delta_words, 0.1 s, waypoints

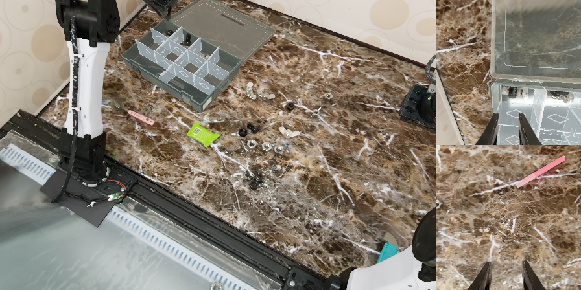R 427 548 347, 20 91 36, 88 0 -47, 31. L -159 598 738, 0 99 16, 81 9 -58, 20. Camera 696, 0 89 45, 100 0 0

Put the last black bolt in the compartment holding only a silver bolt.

R right 0 tipaway 0 close 1 L right 40 up 40 near 80 tipnear 6 cw 16 tipleft 4 open 4
